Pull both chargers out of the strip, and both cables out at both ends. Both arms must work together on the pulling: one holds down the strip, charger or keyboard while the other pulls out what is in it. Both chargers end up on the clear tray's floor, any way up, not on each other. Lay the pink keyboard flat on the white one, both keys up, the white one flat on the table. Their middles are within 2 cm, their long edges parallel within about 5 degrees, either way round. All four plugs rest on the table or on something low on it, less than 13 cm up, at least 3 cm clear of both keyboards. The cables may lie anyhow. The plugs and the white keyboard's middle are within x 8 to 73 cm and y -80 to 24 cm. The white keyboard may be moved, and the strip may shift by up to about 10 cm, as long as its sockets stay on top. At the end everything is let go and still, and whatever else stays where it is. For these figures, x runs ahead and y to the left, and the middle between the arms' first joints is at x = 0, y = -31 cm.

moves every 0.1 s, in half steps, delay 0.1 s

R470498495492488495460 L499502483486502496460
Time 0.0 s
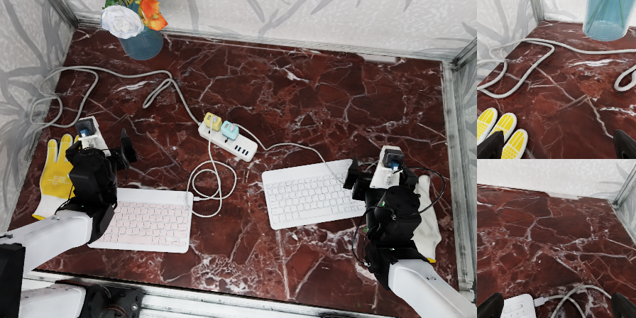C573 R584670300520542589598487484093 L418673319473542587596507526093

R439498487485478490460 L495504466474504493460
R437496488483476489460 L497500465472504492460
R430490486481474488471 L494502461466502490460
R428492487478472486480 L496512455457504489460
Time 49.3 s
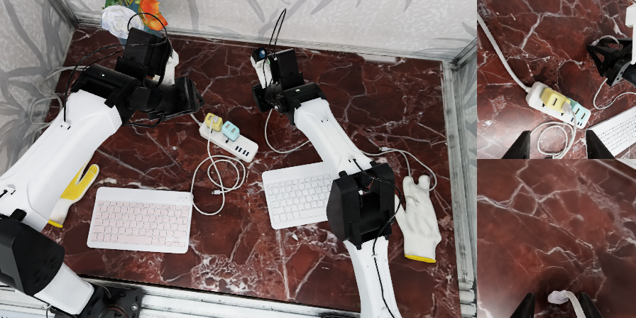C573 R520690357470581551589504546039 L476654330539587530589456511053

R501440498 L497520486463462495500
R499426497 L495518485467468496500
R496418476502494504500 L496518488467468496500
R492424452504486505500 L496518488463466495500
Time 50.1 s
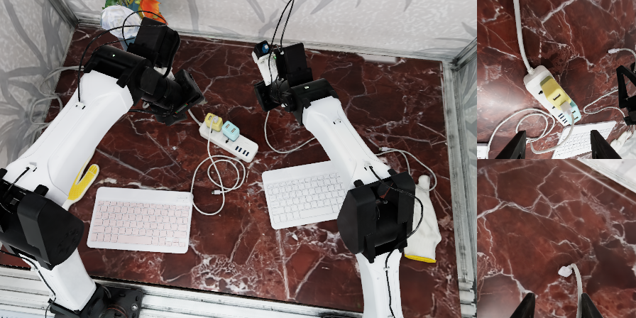C573 R520678351465580550586506550039 L477657329537591517578459547053

R457426437528466520500 L492518490469470497500
R450420437533464523500 L490520486466468497500
R450426437529464521500 L490518489468470498500
R446424432530462524500 L490518489468472498500
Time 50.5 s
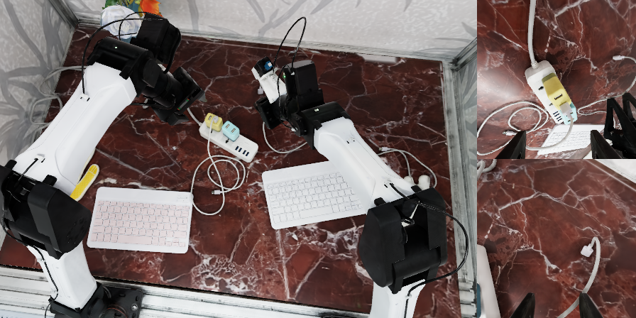C573 R517674338452573549578509562039 L477658329537592511569465564053

R445422430532460525500 L491518487468472498500
R451430428528462523500 L492518486471474498500
R446430425529462521500 L492520486468472498500
R442430423531460522500 L492520486466470497500
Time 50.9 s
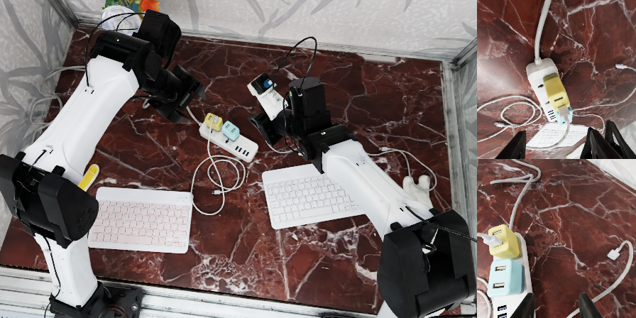C573 R512668329439563548567509574039 L477660329539592505560471575053

R451442436524466518500 L493516488472476499500
R446458454521470516500 L492518486472476499500
R440472471519476515500 L494518484469476500500
R433498486514480511500 L494520487468474498500
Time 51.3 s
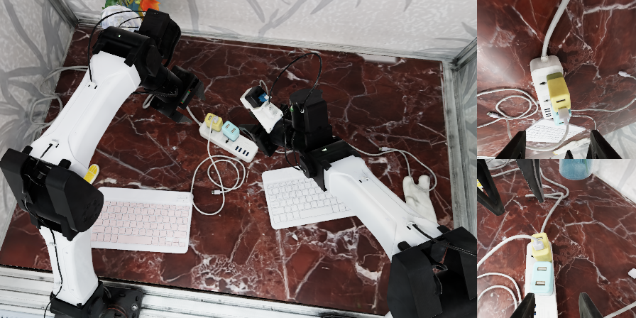C573 R507663323430555546558506581039 L477661329540592501551477583053

R432518499509486508500 L493522488469476500500
R444528507504490505500 L491520485472480499500
R465522506501494503500 L495528490468474498500
R482502503 L500534496466470497500
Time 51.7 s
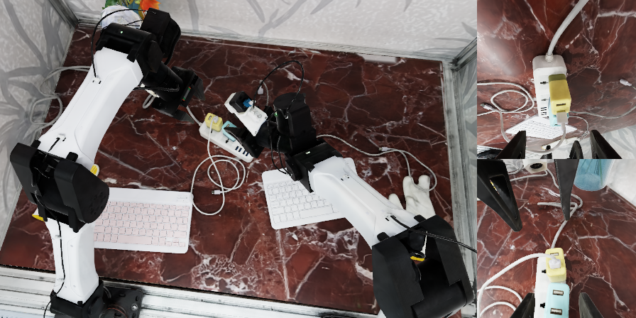C573 R498666323426551543552504585039 L477663330542591497542484589053

R487488501505498503500 L501538498466472497500
R488488500 L500538496471478501500
R490492496 L500530493477484499500
R490494496 L500522493483490501500
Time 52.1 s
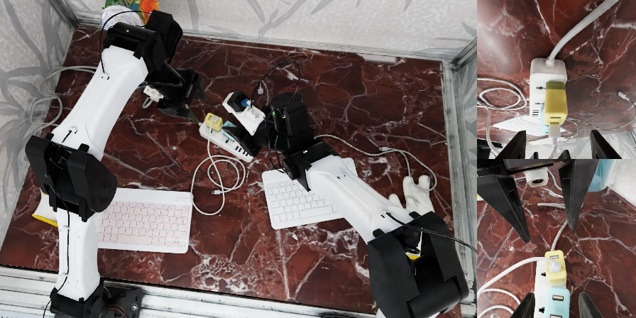C573 R497666324425550543552504585039 L478668332544589492530493595053

R492496495 L499520494483492501500
R493498496 L499522497485492502500
R497498498 L499526494485492502500
L496526488485494502500
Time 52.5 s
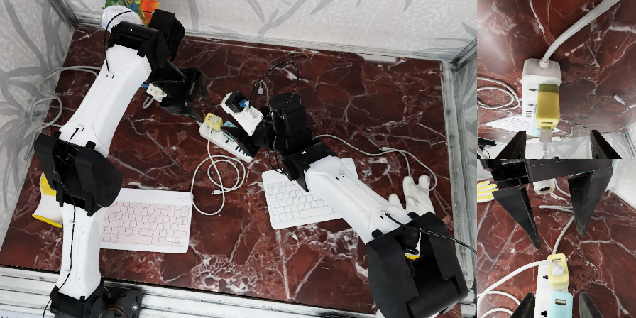C573 R496666323425549543551503586039 L480669334545589492527495596053

L494520487485496502500
L496516488487496501500
L494514487489496502500
L492514486489498502500
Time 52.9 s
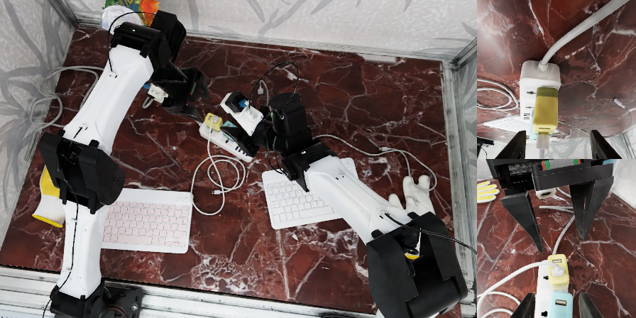C573 R496666323425549543551503586039 L480670334546588491526496596053

L491514485489498502500
L491514485489498502500
L492514486489498502500
L492512486491498504500
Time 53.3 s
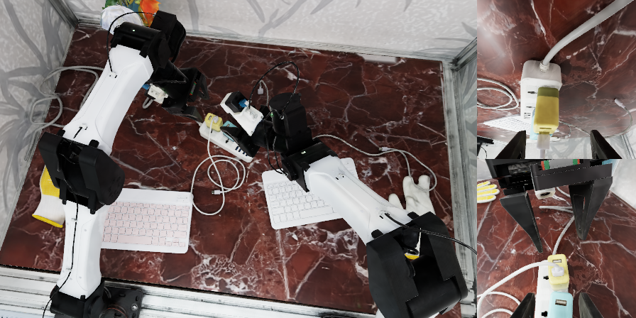C573 R496666323425549543551503586039 L480670333546588490526497597053

L495512490492500502500
L498508492
L499504497
hold
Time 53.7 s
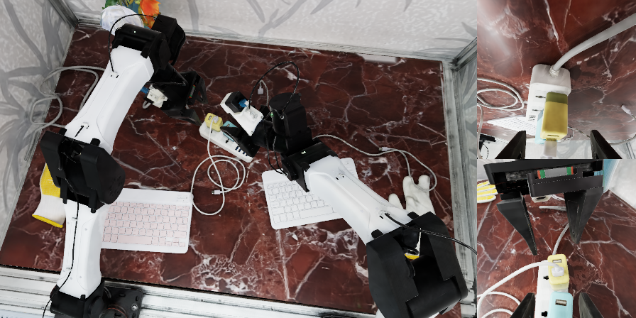C573 R496666323425549543551503586039 L479672332545588486525502597053

L501494503
L502494504
L502494504
L501494506
L502496504
hold
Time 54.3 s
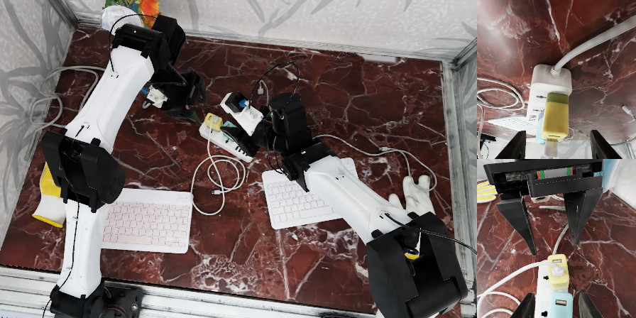C573 R496666323425549543551503586039 L479672332545588486525502597053

hold
hold
R487514509 L509512496502502501506
R479524515 L518520490500504500506
R477526518 L521524490
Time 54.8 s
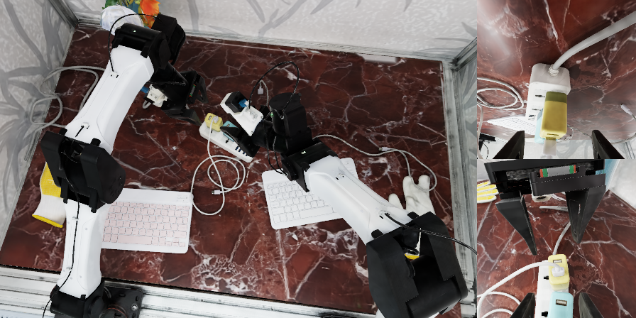C573 R496666324424549543551504586039 L479673332545588486525502597059

R472530522 L521520492
R474524522 L524514496506504499500
R477516525 L525512494
R482512521 L521506497
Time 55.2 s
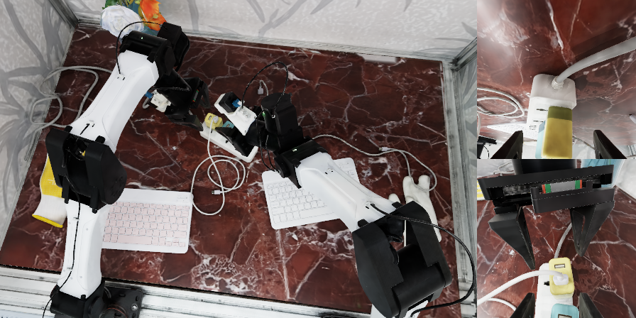C573 R492670325424550541550505586039 L481678330544588484527504596059

R484510521 L520502498
R485510519 L517500499
R485510519 L517500499
R484512518 L518500497
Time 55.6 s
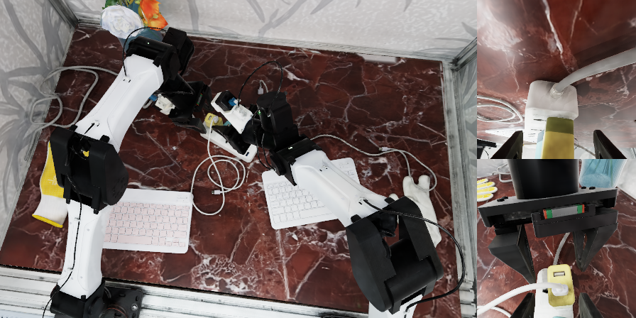C573 R490671327424550541550505587039 L482681330544588484527504596059

R486512517 L517494499
R490510515 L515490498
R494508513 L513486499
R494506513 L510484499
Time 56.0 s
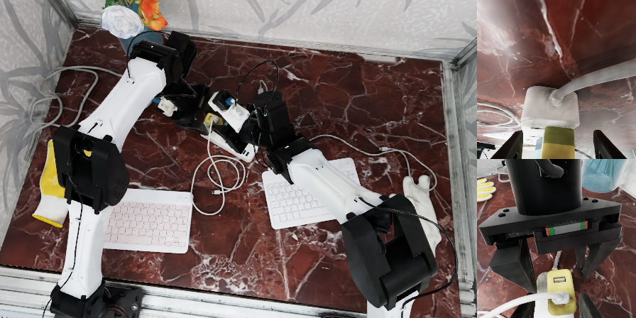C573 R489672327424550541550505587039 L483683330544588484528503596059

R494506513 L510480499
R496506510 L510480499
R498506506 L508482498
L506480499
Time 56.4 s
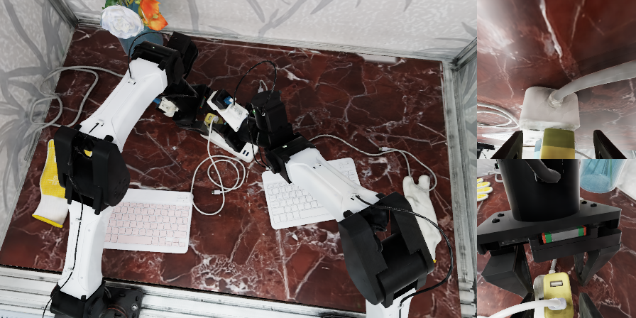C573 R489673328424550543551504586039 L484683330544588484527503596059

L502482501
L500484504
L498494503
hold
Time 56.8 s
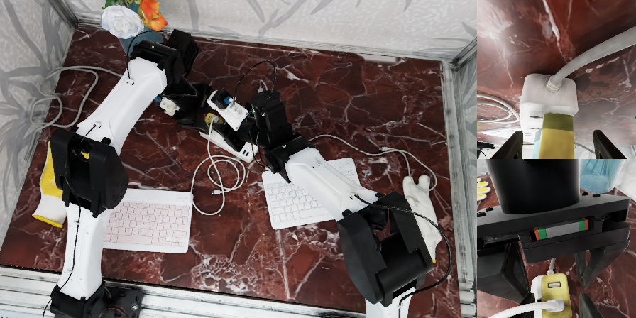C573 R489673329425550543551503586039 L484680330545588486527501596059

L497506501
L497504501
L497504501
L498504499
L498504499
L498504499
L498504499
L498504499
L500504500
L500504500
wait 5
R501500498499500502469 L500502500499500502460
R499500497499500502469 L500502500499500502460
R499500497499500502483 L500502500500500500460
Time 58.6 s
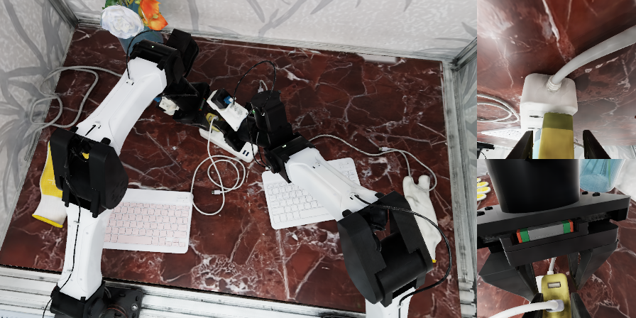C573 R489673329425549543552503586014 L484680330544589486527501596028

R499500497500498500494 L502504501498500499473
R499502497500498500495 L502504501498500499473
R499500497500498500495 L502504501498500499473
hold
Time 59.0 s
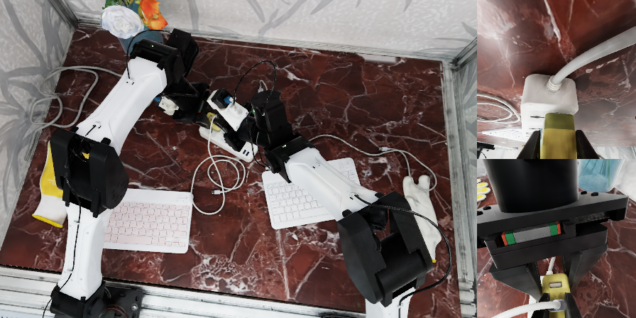C573 R489673329425549543552504586014 L484680330544589486527501596028

hold
R498494499502498501490 L497514501499500502490
R496486502503498502490 L491524499498500506490
R495478504507498504490 L491524499498500506490
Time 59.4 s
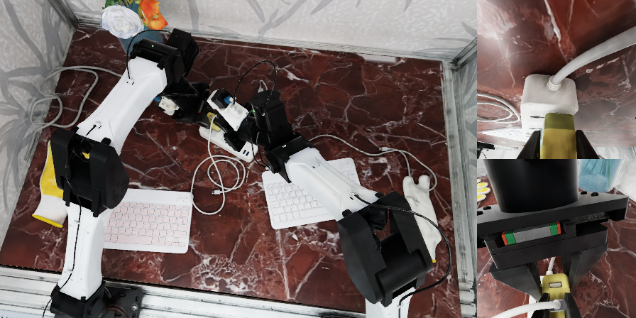C573 R489673329425549543552504586014 L484680330544589486527501596028

R494470506508498505490 L493524500498500506490
R493464507510498506490 L493524500498500506490
R492458509513498509490 L494524498498500506490
R491452511516498508490 L493522500498500506490
R491446511518498509490 L493522500
R490440512520496510490 L493522500
R487434513521496511490 L494522498
R487426513523496512490 L494522498
R487418513525496513490 L493522500
R487416513525496513490 L493522500
R488410511526496514490 L493522500
R488404511528496516490 L494522498
R489400510530496517490 L494522498
R487394509531496518490 L493522500
R487394509530496517490 L493522500
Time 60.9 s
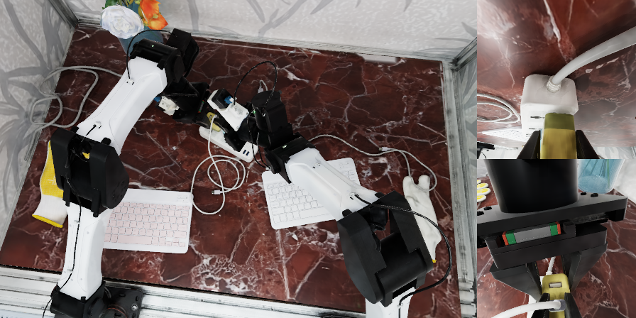C573 R489673329424548544551503586014 L484680330544589486527501596028

R487394509530496517490 L493522500
R489394510528496516490 L494522498
R487394509528496516490 L494522498
R487394509528496516490 L494522498
